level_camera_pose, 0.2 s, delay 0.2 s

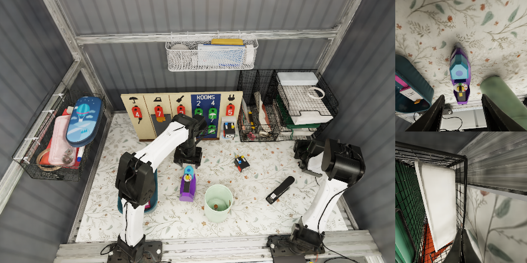R 511 883 607, 9 43 90, -2 90 -43, 0. L -50 760 409, 0 99 -10, 99 -1 -15, 58. Camera 900, -1 79 61, 100 2 0
R628721402509543590498590457000 L488690352500599490599499485058

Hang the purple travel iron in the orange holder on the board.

R629717393510540591499592460000 L487699355496598478598500480062
